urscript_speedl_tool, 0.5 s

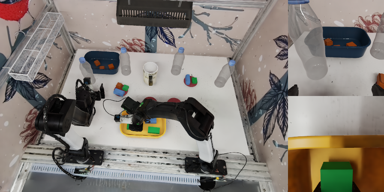R -51 920 374, -27 96 2, 6 0 100, 31. L -280 830 586, -2 22 98, 100 2 1, 91. Camera 946, 1 85 53, 100 -1 0

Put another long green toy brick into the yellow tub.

speedl(in_tool([-0.001, -0.001, 0.000, 0.00, 0.00, 0.00]), a=5) # right
rq_move(128) # right
speedl(in_tool([0.000, 0.000, 0.000, 0.00, 0.00, 0.00]), a=5) # left
rq_move(0) # left
